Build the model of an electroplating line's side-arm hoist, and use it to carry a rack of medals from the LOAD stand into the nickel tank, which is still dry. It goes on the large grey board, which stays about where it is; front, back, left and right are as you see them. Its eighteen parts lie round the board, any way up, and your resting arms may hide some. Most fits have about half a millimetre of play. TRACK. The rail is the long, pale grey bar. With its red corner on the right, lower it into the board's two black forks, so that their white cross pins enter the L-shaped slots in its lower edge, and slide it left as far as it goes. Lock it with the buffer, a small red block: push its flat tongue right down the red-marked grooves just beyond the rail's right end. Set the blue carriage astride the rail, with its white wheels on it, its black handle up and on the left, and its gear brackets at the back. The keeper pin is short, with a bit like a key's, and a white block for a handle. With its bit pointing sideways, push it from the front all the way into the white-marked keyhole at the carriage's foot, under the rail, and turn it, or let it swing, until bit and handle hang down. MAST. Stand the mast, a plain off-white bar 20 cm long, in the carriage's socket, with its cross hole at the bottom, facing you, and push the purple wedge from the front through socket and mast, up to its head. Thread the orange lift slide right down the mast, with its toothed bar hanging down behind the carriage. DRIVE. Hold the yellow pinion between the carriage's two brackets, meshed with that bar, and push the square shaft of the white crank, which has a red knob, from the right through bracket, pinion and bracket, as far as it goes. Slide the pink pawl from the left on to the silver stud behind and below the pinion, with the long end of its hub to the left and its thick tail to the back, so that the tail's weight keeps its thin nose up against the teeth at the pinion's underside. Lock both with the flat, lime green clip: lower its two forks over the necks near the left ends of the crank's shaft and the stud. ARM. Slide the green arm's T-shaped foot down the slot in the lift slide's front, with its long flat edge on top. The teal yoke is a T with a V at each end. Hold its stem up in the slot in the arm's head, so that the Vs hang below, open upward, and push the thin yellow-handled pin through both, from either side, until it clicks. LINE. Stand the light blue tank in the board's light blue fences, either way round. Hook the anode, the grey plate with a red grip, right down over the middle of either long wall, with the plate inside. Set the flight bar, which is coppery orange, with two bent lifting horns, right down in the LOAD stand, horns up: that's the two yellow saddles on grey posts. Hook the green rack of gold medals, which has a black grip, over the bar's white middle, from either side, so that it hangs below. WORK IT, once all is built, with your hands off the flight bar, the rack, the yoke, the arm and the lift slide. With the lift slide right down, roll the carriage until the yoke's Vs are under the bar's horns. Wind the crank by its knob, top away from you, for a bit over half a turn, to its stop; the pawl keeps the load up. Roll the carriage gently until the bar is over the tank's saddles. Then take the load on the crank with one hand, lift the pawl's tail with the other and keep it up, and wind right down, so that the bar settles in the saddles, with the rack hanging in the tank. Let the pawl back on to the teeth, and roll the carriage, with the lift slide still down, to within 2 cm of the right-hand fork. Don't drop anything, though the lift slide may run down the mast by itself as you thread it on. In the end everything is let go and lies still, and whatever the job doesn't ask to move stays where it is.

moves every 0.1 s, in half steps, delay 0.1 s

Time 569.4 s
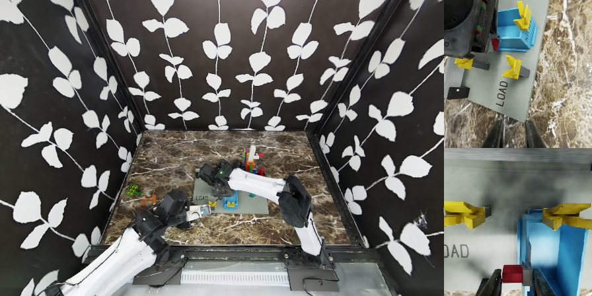C550 R501701347501596527600499498028 L474688320547575546519542411021

R502514498498500498490
R502510498
R502506498
R502506498
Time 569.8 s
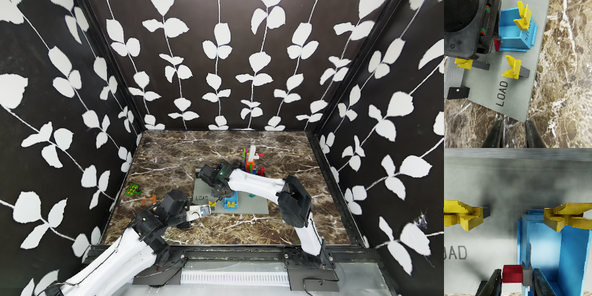C550 R501703347501596527600499498028 L474688320547575546519542411021

R502506498
R501506496
R502506498
R502506498
R502506498
R499506496
R500506498
R500504498
R500504498
R500504498
R498502500
R498498502500500500490
R498498500500500500524
R498498500502498502524
R498498500502498502521
R498496502
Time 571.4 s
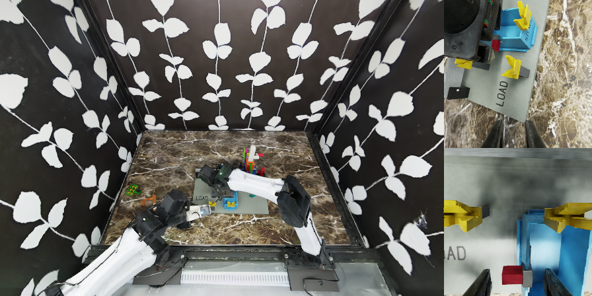C550 R501703347502596527600499498050 L474688320547575546519542411021

R500496502
R500496502
R500488498
R500480498
R499468494
R500456492
R497438486
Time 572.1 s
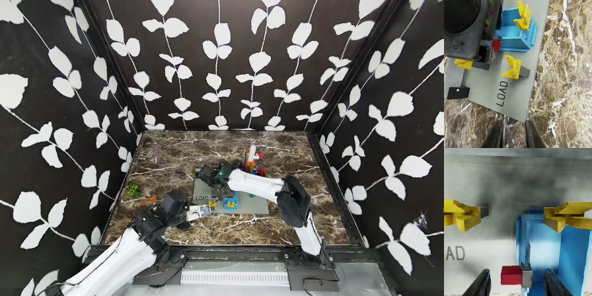C550 R501703347502596526600498499051 L474688320547575546519542411021

R495420485
R496428489503500505500
R498440492503502505500
R503454495
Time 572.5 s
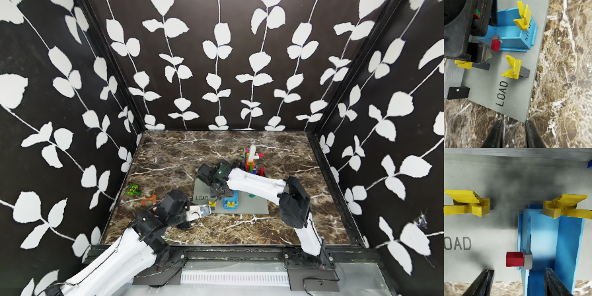C550 R500699345503597526600497500051 L474688320547575546519542411021

R501460496503502505500
R498460498506502507500
R498460498506502507500
R496462501506502507500
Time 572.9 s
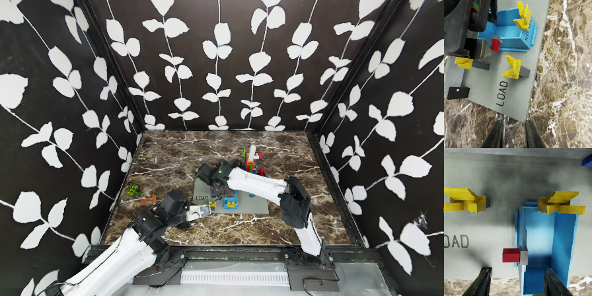C550 R501697345503597525600497499051 L474688320547575546519542411021

R496472501503500505500
R498488502
hold
R502508500
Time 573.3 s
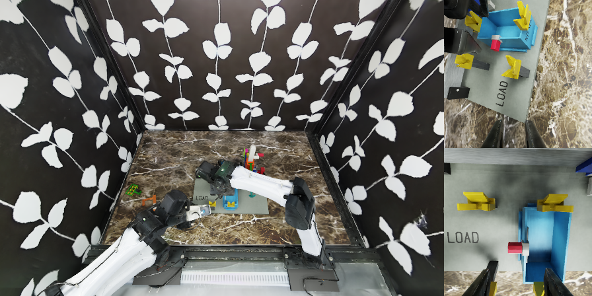C550 R500692345500596527600500499051 L474688320547575546519542411021

R500508500
R500508502
R500506500
R500506500
R500506500
R500506500
R500506500
R500506500
R500506500 L500486502503498497500
R500506500 L501472504507498494500
R502506500 L499440506514496487500
R502506500 L498412509520494479500
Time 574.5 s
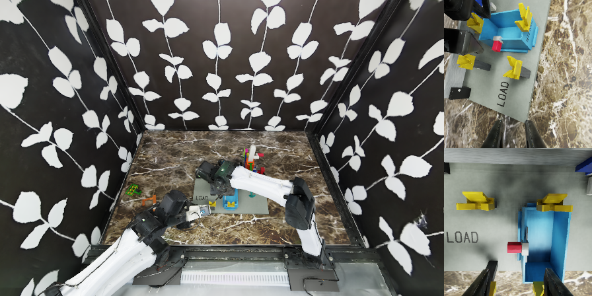C550 R500692345500596527600500499051 L474687320548574547520543412021

R502506500 L490372508526486470500
R502506500 L479352507527480463500
R502506500 L462358506516468462500
R502506500 L452376506506460460500
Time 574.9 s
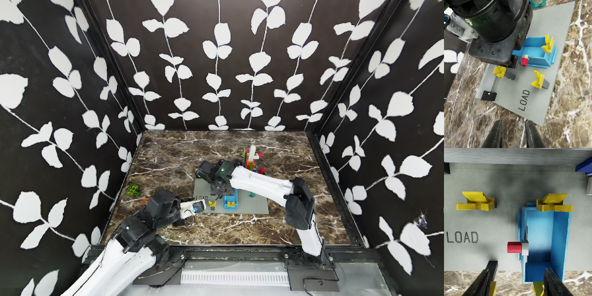C550 R500692345500596527600500499051 L472669322554559560532552421021

R502506500 L451418509490454463500
R502504500 L453446510480452465500
L458472515472452467500
L459486519469450470500
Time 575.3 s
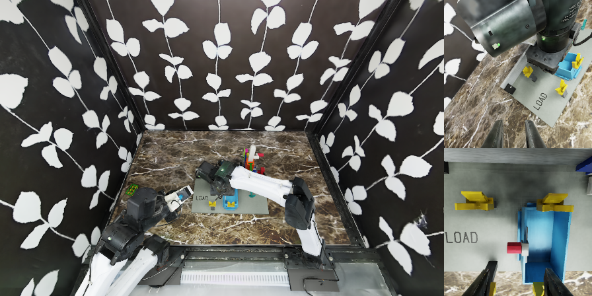C550 R501693345500596527600500499051 L463655324547550573559543432021

L460498523467450470500
L460502525467450470500
L456504526467446470500
L460508525467448470500
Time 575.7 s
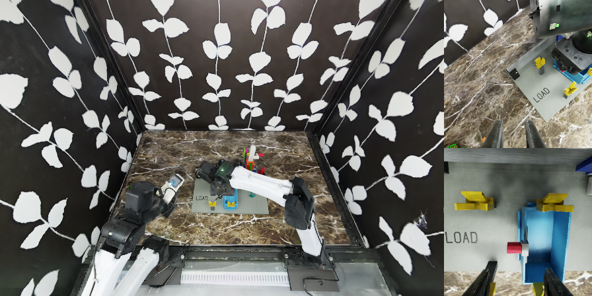C550 R501693345501596527600500499051 L456656328533558574580524445021

L460512523469448470500
L456514524469448472500
L456516522471446471500
L457518519471448471500
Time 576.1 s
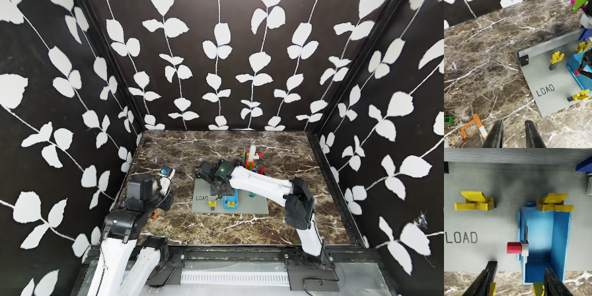C550 R501693345501596527600500499051 L449660333521568571594506467021

L459522517472448473500
L458522515472448473500
L458522513474446473500
L453522510474444473500
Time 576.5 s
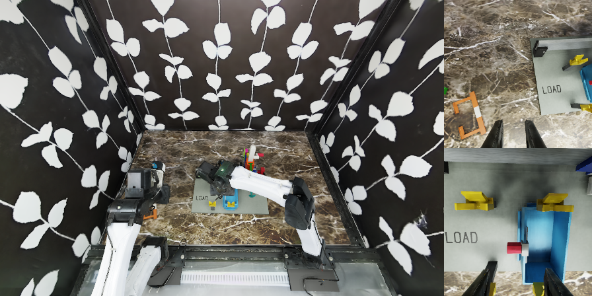C550 R501693345501596527600500499051 L442666335512577562599491493021

L455522508476444474500
L454524506476444474500
L456524503476446474500
L455526500476444474500
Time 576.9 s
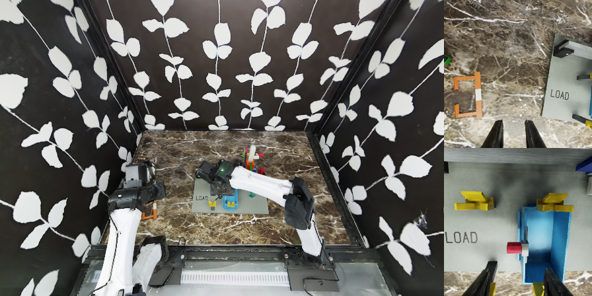C550 R501693345501596527600500499051 L435673337505585552595480523021

L456524497478444474500
L458524495478444476500
L459526492478444476500
L461526490478444476500
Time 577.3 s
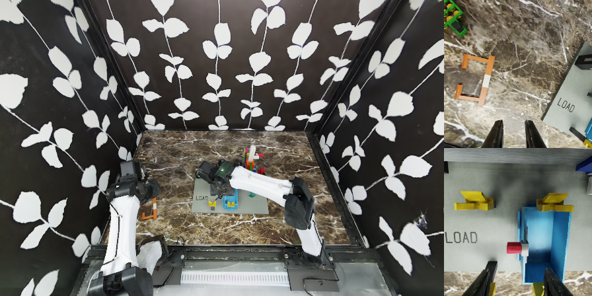C550 R501693345501596527600500499051 L427679336502591540582475552021

L460526486478442476500
L462528484476442476500
L463528479476442476500
L465528479476442474500
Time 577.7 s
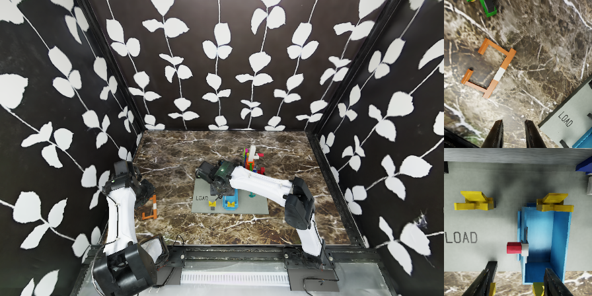C550 R501693345501596527600500499051 L420685334503595530561475575021

L466528477478440476500
L468528474476440476500
L471528471476440476500
L473532469476440476500
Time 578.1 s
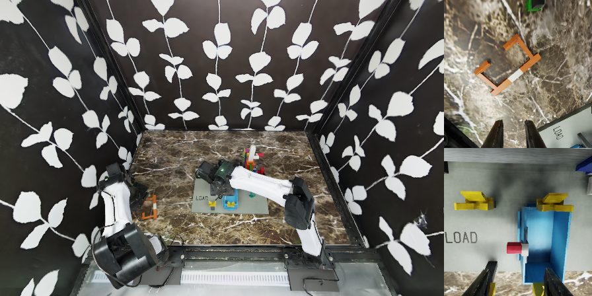C550 R501693345501596527600500499051 L414691331506598520533479592021

L477532468476442476500
L480534465476442474500
L486536464476446476500
L490536465476450476500
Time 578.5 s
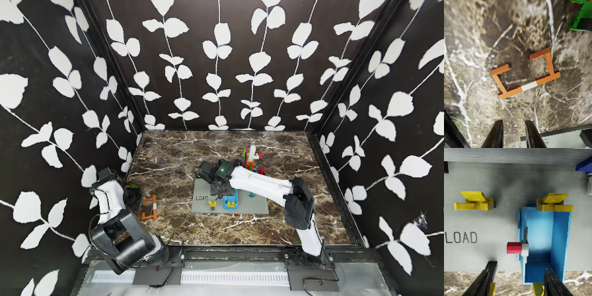C550 R501693345501596527600500499051 L409696328512598513503486599021

L497534468479458480500
L500534471480464482500
L505530474484472485500
L508528478487476488500
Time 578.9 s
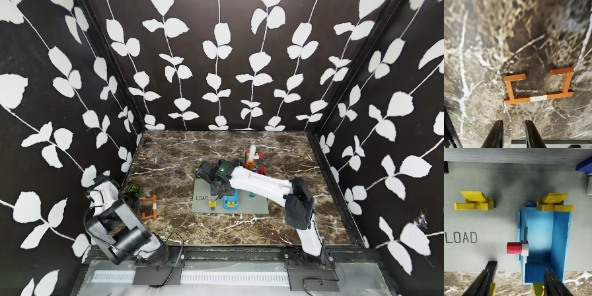C550 R501693345501596527600500499051 L406701324517598508483495598021

L508520482490484492500
L509512486490490492500
L508506488492492493500
L508504488492494493500
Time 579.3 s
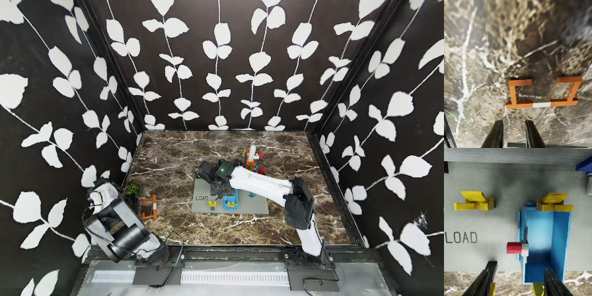C550 R501693345501596527600500499051 L406704323519598508477497597021

L508504488492494493500
L508504488492496493500
L508504488492496493500
L508502488493498495500
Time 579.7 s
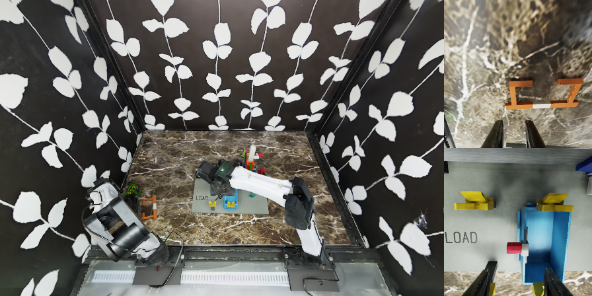C550 R501693345501596527600500499051 L406704323519598507475498597021

L506500490495498497500
L505498493
L503498495
hold
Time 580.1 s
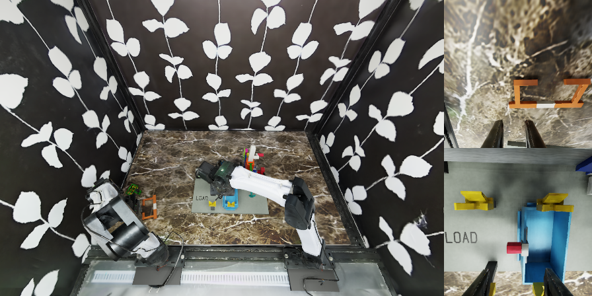C550 R501693345501596527600500499051 L407704322521598505474500597021

hold
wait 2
L502512502
L505524503
L507540505
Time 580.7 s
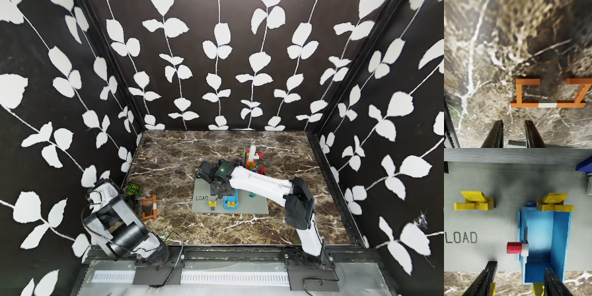C550 R501693345501596527600500499051 L408705321522597505474501596021

L506548511
L501536512
L497530515
L496526517505502505500
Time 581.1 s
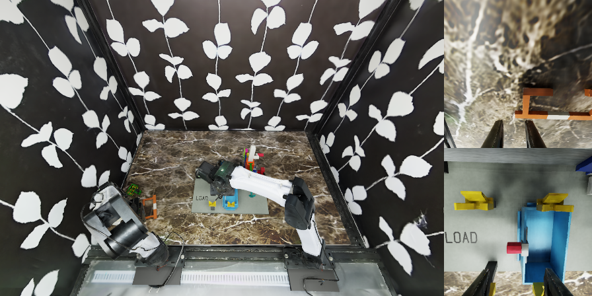C550 R501693345501596527600500499051 L410711320523597503473503596021

L499528515
L501528512
L499524513
L499524513
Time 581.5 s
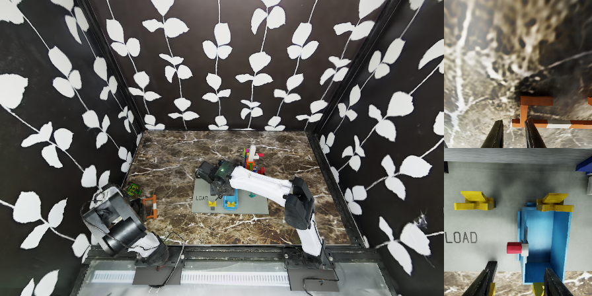C550 R501693345501596527600500499051 L410714321523597504473502596021

L501522512
L500524510
L500524510
L500524510
